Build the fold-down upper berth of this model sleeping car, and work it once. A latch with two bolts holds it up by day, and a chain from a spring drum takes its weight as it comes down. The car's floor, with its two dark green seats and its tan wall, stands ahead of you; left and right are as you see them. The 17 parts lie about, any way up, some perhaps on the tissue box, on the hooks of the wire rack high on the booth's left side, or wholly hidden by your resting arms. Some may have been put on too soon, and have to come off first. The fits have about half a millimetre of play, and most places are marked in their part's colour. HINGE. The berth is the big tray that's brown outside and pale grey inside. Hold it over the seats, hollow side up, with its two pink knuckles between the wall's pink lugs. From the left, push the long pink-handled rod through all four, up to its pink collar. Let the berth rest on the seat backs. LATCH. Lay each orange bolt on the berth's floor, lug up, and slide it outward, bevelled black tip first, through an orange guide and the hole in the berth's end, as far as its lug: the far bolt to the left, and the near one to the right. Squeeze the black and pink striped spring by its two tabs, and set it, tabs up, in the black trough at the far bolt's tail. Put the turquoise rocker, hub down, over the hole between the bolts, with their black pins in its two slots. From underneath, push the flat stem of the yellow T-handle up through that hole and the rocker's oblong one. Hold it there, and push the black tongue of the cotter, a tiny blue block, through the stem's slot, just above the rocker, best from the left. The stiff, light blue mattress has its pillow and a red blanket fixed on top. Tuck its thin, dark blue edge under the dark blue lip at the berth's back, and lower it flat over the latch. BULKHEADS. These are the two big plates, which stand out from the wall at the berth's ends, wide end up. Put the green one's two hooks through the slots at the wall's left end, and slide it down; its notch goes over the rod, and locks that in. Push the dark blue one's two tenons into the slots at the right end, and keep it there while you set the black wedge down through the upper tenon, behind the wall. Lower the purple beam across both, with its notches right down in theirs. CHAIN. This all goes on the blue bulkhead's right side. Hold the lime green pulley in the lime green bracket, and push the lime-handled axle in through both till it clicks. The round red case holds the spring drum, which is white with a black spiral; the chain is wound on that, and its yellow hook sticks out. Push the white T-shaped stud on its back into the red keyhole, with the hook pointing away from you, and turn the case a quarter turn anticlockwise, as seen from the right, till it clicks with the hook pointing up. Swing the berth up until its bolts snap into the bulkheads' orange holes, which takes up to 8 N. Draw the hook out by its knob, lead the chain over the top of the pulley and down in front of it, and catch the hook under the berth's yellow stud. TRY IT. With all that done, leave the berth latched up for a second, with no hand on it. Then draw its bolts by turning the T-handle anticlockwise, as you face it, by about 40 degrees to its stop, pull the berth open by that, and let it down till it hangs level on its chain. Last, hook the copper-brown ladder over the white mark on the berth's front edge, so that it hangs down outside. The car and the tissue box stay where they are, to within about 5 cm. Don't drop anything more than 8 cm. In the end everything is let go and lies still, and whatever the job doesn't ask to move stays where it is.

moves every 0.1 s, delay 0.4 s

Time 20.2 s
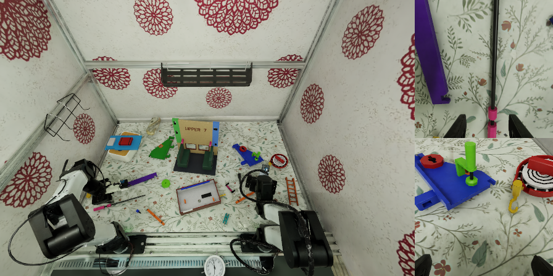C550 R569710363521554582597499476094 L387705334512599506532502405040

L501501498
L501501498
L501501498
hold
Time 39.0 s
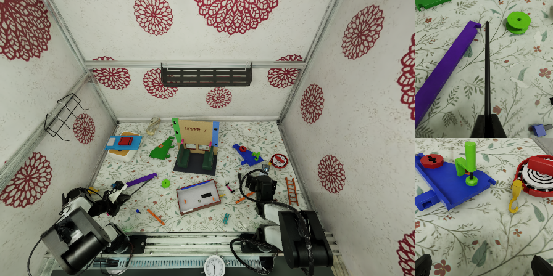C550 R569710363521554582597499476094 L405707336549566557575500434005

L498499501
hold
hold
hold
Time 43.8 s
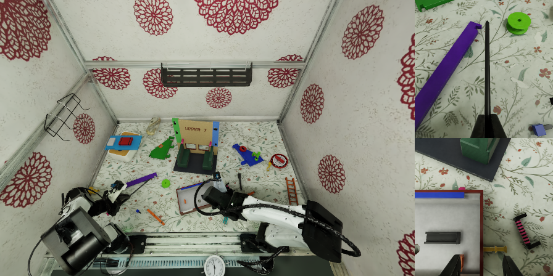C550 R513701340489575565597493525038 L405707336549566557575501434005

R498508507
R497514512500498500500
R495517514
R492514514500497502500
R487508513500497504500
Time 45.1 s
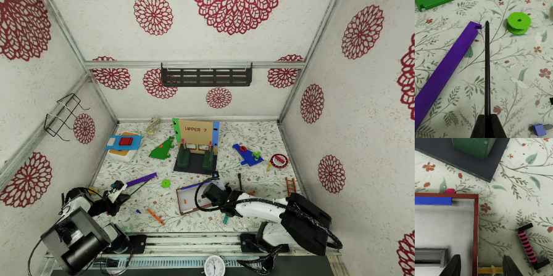C550 R514710345492576564596489526038 L405707336549566557575501434005

R492499503500498504500
R492499502500498503500
R493499502500499503500
R494500501499499503500
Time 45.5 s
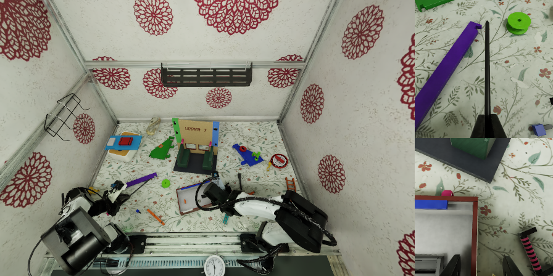C550 R513712347491576564596489526038 L405707336549566557575501434005

R494499501
R495499501
R497499502
R498499502
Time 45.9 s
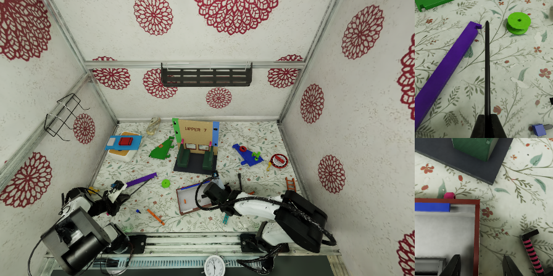C550 R513712347490576564596490526038 L405707336549566557575501434005

R499498502
R499498501
R499498501
R499498501
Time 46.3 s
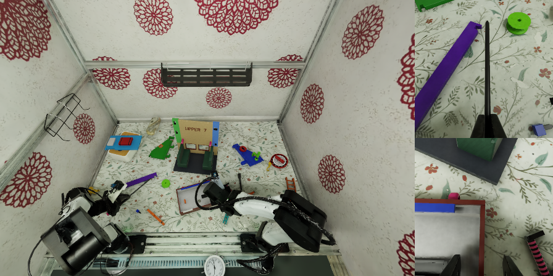C550 R512712347488577563596492527038 L405707336549566557575501434005

R499498501
R499498501
R499498501
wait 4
R501500500500500499462
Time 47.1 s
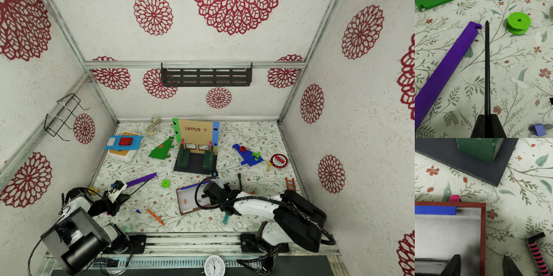C550 R511712347488576563596493527038 L405707336549566557575501434005

R501500499500500499462
R501500499500500499484
hold
hold
hold
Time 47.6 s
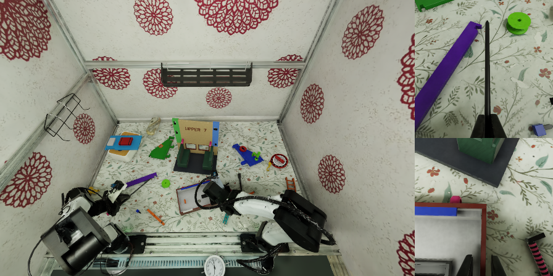C550 R511711348488576563596493527010 L405707336549566557575501434005

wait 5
R502501500
hold
hold
hold
hold
R501490500
R501478500
R502468500
R499461501
R496469502502500504497
R495481503502500504497
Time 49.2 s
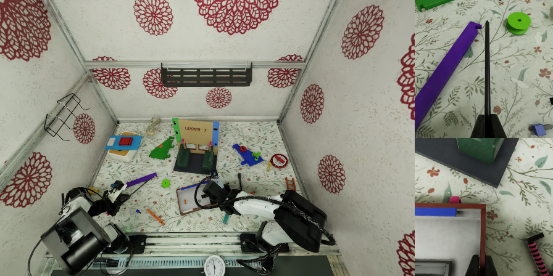C550 R512711347489577563596492527004 L405707336549566557575501434005

R496492502502500503497
R495494503502500503497
R493492505503500505497
R492491506503500505497
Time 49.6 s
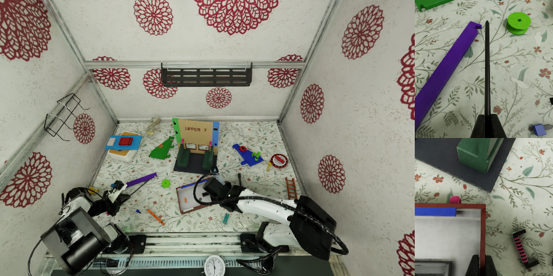C550 R513702347490578562596490528004 L405707336549566557575501434005

R491492505503500506497
R492492505503500505497
R493493505502500505497
R495494503502500503497
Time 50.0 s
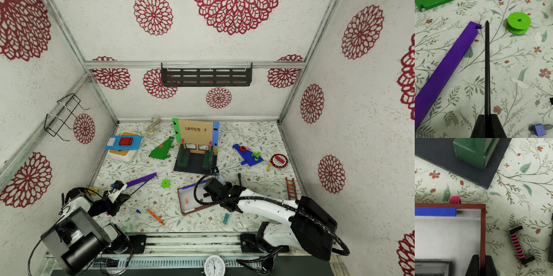C550 R514703346492578562595488528004 L405707336549566557575501434005

R496496502
R498498501
hold
hold
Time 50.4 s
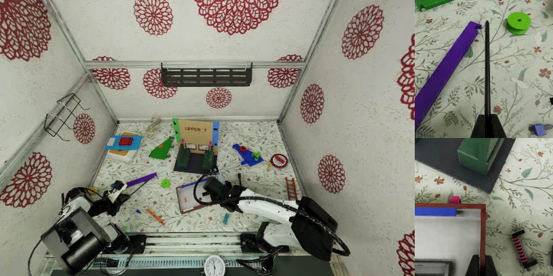C550 R512701347489577563596490528004 L405707336549566557575501434005

hold
hold
L504496514502506500496
L508492528504511501496
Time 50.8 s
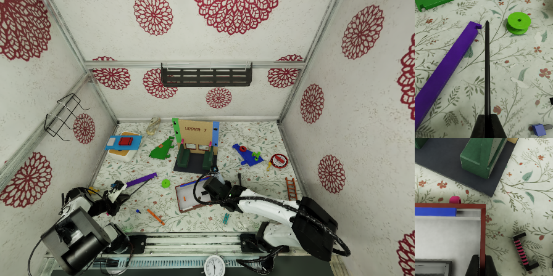C550 R512700347488576564596491528004 L405707336549566557575501434005

L509488537505514502496
L504483546508513503496
L503481549509512503496
L505483547509512502496
L507483546509513501496
L509482547509514501496
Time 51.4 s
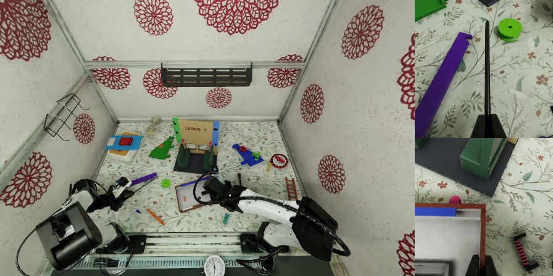C550 R512700347488576564596492528004 L409706342556565550565502424005

L509482545509514500496
L511481546509515500496
L512482545509516500496
L513482542509516500496
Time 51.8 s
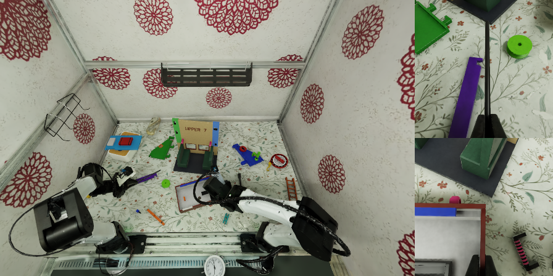C550 R512700347488576564596492528004 L411703354562565545553508416005

R499487507499504501497 L514483538508516499496
R497474514500507502497 L515484535507516499496
R496464519500510502497 L516485535506517499496
R500476514499508501497 L513488525505513498496
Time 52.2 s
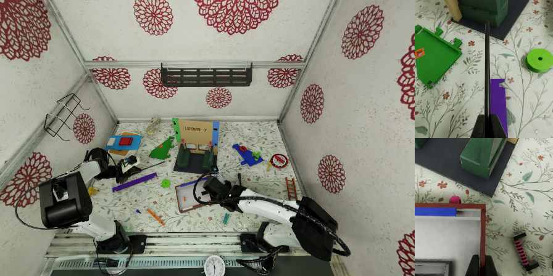C550 R512700347488576564596492528004 L414699369566564540539516409005

R505484514497510498497 L513488525505513498496
R507487517496512497497 L514488526504514498496
R504482522497514498497 L515487533505516499496
R501479528499517500497 L517486535506517499496
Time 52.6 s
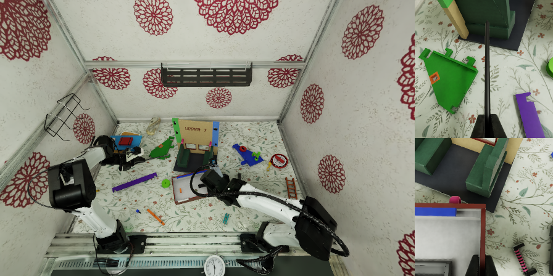C550 R508689352487573567597496523004 L417695382570563534524523406005

R501480530499519501497 L517487532505518498496
R504492521498515499497 L514491520502513497496
R506502521498515499497 L514492516501512497496
R506508521498515499497 L514493514500512498496
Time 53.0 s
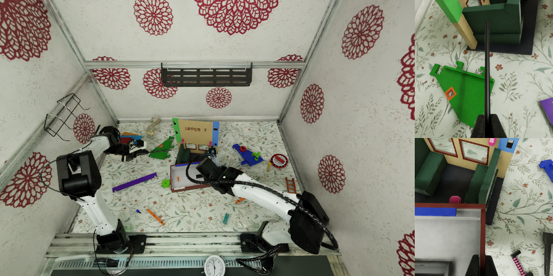C550 R506681359493574567599498513004 L419692392573563528511529405005

R505515525498513499497 L518492520501511498496
R505519523499510499497 L521495516500509497496
R507520518500507499497 L521499508497506497496
R504513512501505500497 L515500503496503496496
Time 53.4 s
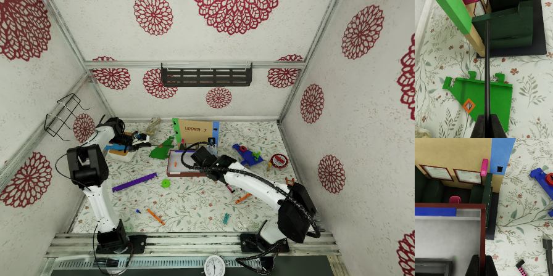C550 R504676367500574568600501499004 L422689402575563521498534406005

R503512511501503500497 L509500501497502496496
R504514510 L506500500498501497496
R505517510 L505499501498501497496
R505519509 L505499501499501497496
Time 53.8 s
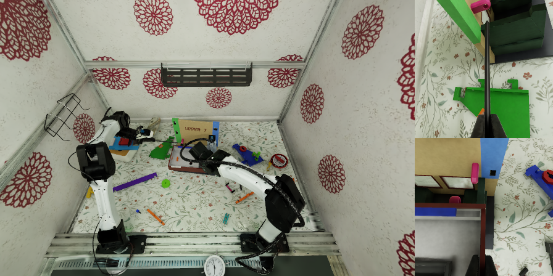C550 R505680373506575566600500491004 L426688408576563516490536407005

R505520507499501497497 L505499502499501497496
R505521506499501497497 L505501500499500497496
R505521506499500497497 L504500500
R505518504499500497497 L503499500
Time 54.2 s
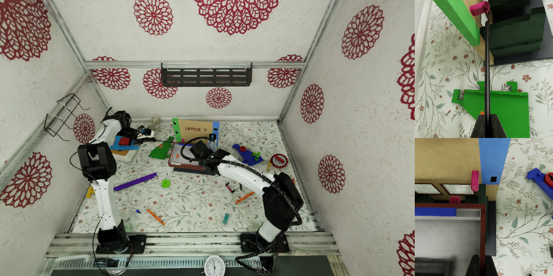C550 R504681376506574567599503489004 L427687408576563515489535407005

R505516503498500497497
R505513502498500497497
R505513501498500497497
R505513501498500497497
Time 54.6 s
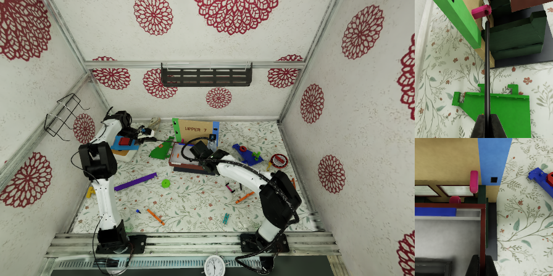C550 R504683378506573568599503488004 L428687408578561514490535407005

R504513500498500497497
R504512500498500497497
R503508499
R502503500
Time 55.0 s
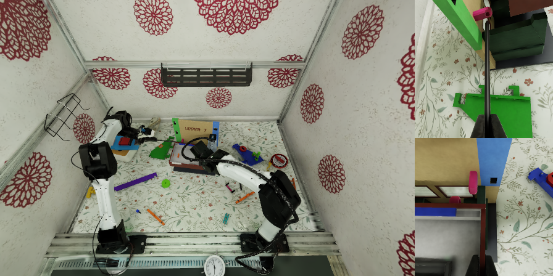C550 R505684378506573568599503488004 L428687408578561514490535407005

hold
hold
hold
hold
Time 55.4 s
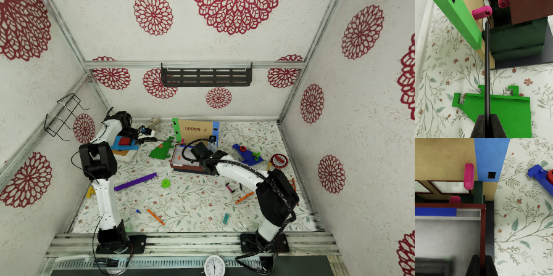C550 R505687378508574566599500488004 L428688408578561514490535407005

R502500504 L502499500497501500496
R503500507501500499497 L504499500495501500496
R503500508 L503499500495501501496
R501501508 L504502499493501501496
R500500508 L504503498492501501496
R499499508 L503504499492501501496
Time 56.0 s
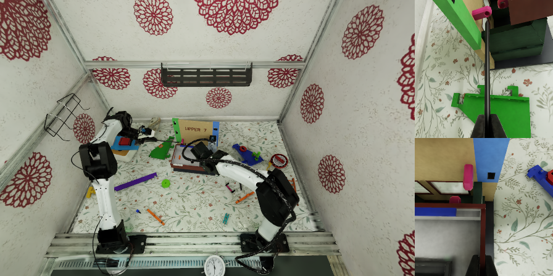C550 R506687379508574566599500488004 L429687408578561514490534406005

R498498509 L502504498493501501496
R498496511 L500504497495500501496
R498496511 L499504497496500501496
R499495510 L498504498497500501496
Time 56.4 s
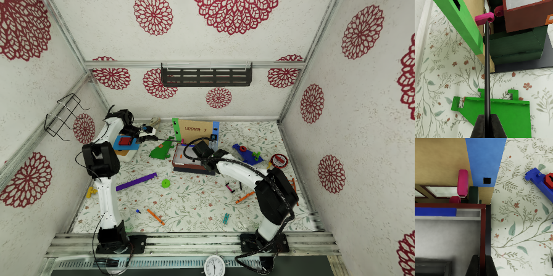C550 R507688381509574567599498488004 L430686409578561511489531405005

R499494507 L498504498
R500494506 L498504499
R500494504 L498503500
R499494504 L498502501
